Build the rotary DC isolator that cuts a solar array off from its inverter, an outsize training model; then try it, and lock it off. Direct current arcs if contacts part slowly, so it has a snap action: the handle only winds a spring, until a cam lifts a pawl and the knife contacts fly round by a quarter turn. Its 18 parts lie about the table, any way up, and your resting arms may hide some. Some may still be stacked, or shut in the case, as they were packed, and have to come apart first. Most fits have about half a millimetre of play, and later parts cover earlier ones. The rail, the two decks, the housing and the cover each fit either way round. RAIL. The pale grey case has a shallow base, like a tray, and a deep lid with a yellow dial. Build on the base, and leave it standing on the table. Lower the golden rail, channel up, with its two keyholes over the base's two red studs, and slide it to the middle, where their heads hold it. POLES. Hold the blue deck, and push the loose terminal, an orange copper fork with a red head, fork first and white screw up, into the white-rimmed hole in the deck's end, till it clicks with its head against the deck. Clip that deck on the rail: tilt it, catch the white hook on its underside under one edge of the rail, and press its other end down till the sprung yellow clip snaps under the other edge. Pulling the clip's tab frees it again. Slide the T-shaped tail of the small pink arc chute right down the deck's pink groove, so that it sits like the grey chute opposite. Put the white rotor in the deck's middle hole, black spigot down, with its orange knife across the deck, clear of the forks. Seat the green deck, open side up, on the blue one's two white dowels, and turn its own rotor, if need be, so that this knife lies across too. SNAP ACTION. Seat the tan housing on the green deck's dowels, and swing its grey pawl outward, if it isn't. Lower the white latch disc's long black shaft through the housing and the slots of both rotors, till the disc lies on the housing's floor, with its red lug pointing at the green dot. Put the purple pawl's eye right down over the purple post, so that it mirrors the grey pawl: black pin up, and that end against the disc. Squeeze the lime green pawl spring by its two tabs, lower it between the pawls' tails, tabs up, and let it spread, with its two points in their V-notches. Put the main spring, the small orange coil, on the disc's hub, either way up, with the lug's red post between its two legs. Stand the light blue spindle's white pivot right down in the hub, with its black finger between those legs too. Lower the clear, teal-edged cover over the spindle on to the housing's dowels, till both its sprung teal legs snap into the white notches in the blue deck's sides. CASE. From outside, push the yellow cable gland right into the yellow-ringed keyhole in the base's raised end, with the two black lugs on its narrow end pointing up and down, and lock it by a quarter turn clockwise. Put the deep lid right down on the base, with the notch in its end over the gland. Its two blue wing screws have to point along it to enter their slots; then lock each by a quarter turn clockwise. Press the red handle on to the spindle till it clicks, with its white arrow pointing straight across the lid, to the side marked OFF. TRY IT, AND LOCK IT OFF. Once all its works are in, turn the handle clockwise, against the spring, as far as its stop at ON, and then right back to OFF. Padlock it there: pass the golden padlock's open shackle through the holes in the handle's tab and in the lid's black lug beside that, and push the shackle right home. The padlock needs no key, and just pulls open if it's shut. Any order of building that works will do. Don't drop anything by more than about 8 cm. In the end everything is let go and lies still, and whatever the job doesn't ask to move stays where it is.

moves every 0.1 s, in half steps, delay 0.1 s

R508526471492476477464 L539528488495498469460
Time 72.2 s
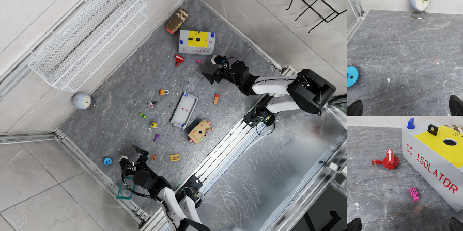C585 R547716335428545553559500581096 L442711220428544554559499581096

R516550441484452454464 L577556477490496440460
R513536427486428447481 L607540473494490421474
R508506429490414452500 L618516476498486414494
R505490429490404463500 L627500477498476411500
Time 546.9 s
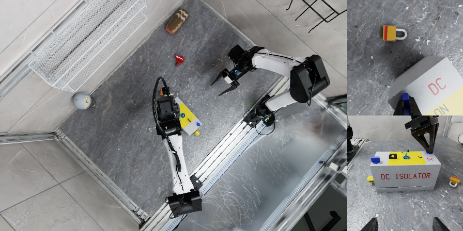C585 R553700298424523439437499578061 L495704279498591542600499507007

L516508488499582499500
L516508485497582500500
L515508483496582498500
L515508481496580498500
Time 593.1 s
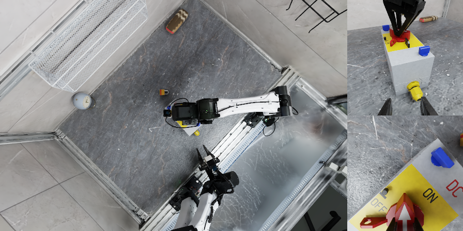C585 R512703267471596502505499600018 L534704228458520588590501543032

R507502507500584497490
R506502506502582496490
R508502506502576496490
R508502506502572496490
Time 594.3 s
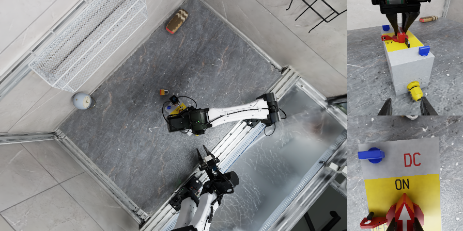C585 R512703268484596522579500561018 L534704228458520588590501543032

R497500503501510501490
R494500503500502503490
R497500506501496501490
R500500503500490500490
R500500500500490500490
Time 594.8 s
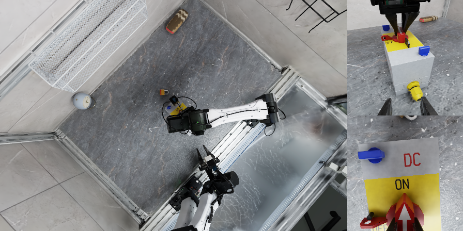C585 R512703268484596523579499561018 L534704228458520588590501543032

R500498500500492500490
hold
hold
hold
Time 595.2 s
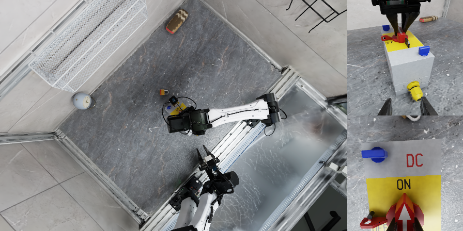C585 R512703268483596522577499564018 L534704228458520588590501543032

hold
R494498497497472500490
R490498493497446500490
R492498491497428500490
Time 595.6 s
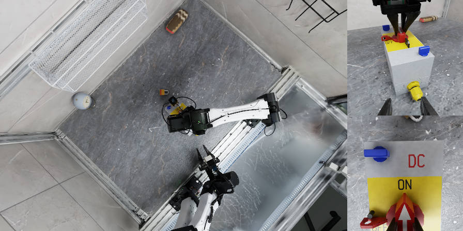C585 R512703268481596521573499568018 L534704228458520588590501543032

R492498491500420500490
R496498490500416500490
R497498489500414500490
R499498490500412500490
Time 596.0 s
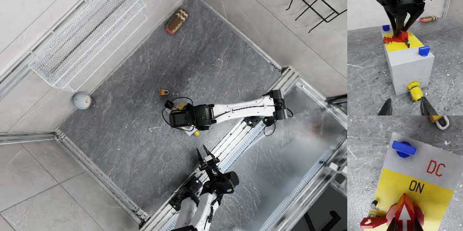C585 R512703268476596512544500590018 L534704228458520588590501543032

R502498490501410499490
R502498493503414500490
R503498494503416500490
R502498496503430500490
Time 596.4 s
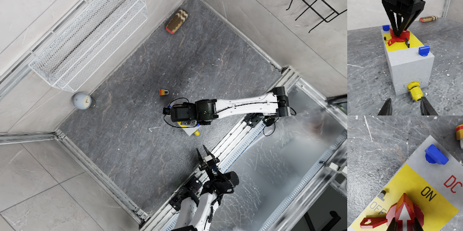C585 R512703267473596501506500600018 L534704228458520588590501543032

R501500499503442500490
R501498499503462500490
R501498499503476500490
R501498499503488500490
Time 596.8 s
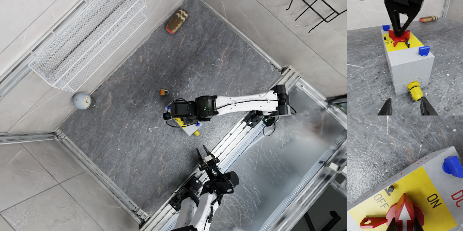C585 R512703267473596495481500598018 L534704228458520588590501543032

R503498500501492499490
hold
R503500497501474499490
R506500494501456499490
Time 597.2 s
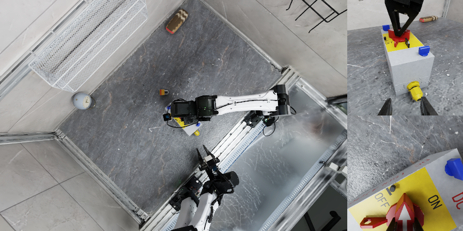C585 R512703267473596494476500597018 L534704228458520588590501543032

R507500496501444499490
R507500496500440497490
R507500496500440497490
R509500497502444496490
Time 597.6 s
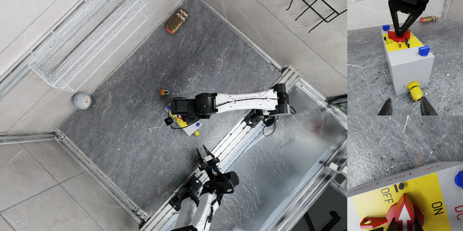C585 R512703267474596488453499588018 L534704228458520588590501543032

R509500497502446496490
R507500499502448496490
R503500500502454496490
R501500501502460496490
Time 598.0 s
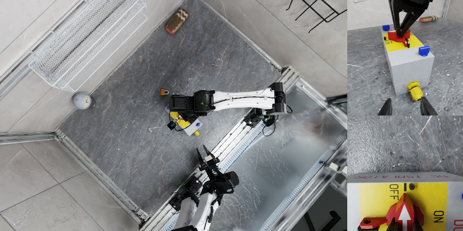C585 R512703267478596482431498573018 L534704228458520588590501543032

R501500501502470496490
R501500501501472499490
R499500499501484501490
R497498497501492501490
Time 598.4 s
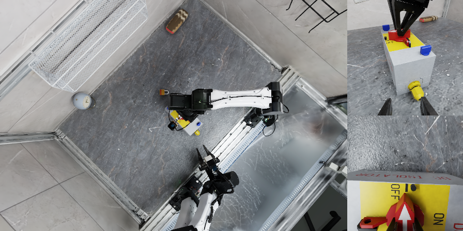C585 R513703267481596480427500569018 L534704228458520588590501543032

R497498497501498501490
R497498497501504501490
R497498497501508501490
R500498497503512500490
R500498500503512500490
R499496501503512500490
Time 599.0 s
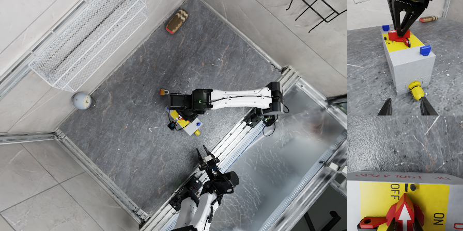C585 R513703267481596480428500570018 L534704228458520588590501543032

R499498501503510500490
R499496501503508500490
R500498500503508500490
R500496500503506500490
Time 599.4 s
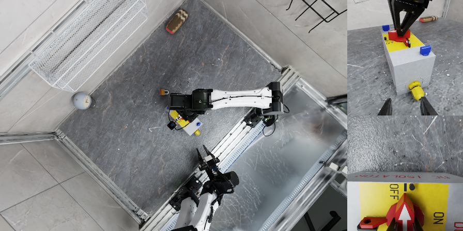C585 R513703267481596481430500571018 L534704228458520588590501543032

hold
hold
hold
hold
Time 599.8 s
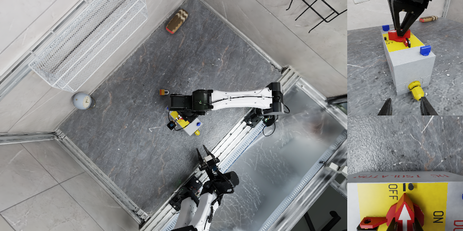C585 R513703267480596482431499573018 L534704228458520588590501543032

hold
R496496504500524503490
R491496505498548504490
R494496508500566506490
R495498510498574504490
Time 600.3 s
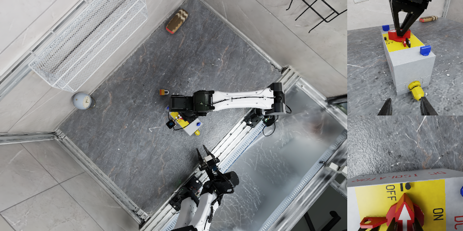C585 R513703267478596485440499580018 L534704228458520588590501543032

R497498511498578504490
R497498511499580501490
R500498511499580501490
R501500510497580500490
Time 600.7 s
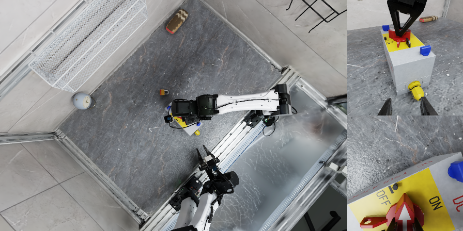C585 R513703267473596494472498596018 L534704228458520588590501543032

R501500507497578500490
R500500506497574500490
R500498503497562500490
R499498501497550500490
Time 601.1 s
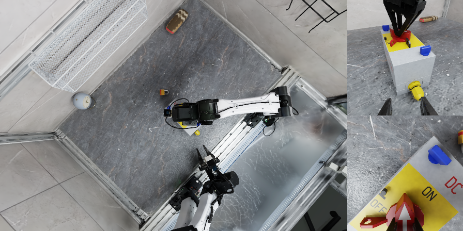C585 R513703267472596503506498600018 L534704228458520588590501543032

R499498501497534500490
R499498501499522499490
R499498501499512499490
R499498501499506499490
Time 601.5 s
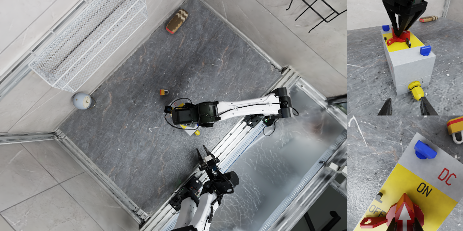C585 R513703267472596507522499597018 L534704228458520588590501543032

hold
hold
hold
hold
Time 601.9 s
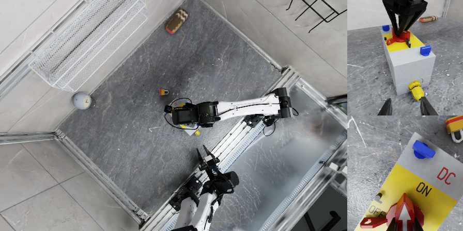C585 R513703267472596508524499597018 L534704228458520588590501543032

hold
hold
hold
hold
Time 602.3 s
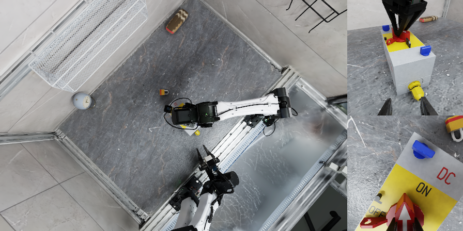C585 R513703267473596508525499597018 L534704228458520588590501543032

R499498501500500500514
hold
hold
R496500498499500501491
R496500498500500503491
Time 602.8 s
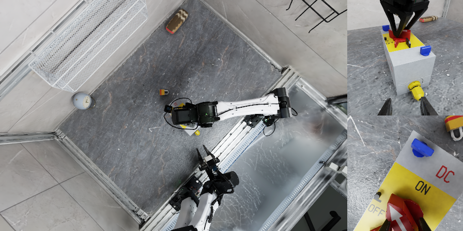C585 R513703268473596508525499597029 L534704228458520588590501543032

R496500498500500503494
R494502497
R496502498
R496502498
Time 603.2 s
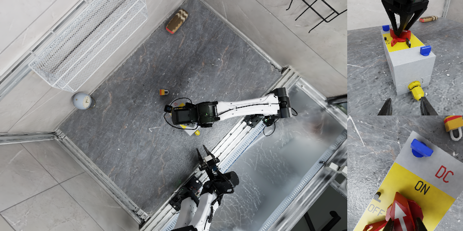C585 R513703268473596508525499597024 L534704228458520588590501543032

R496502498
R496502498
R496502498
R496502498
R496502498
R496502498
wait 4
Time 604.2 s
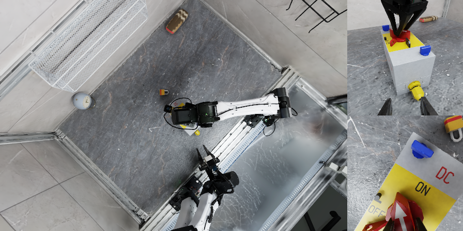C585 R513703268473596508525499597023 L534704228458520588590501543032

hold
R500500500499500499477
R500500500499500499477
R503500500500500497483
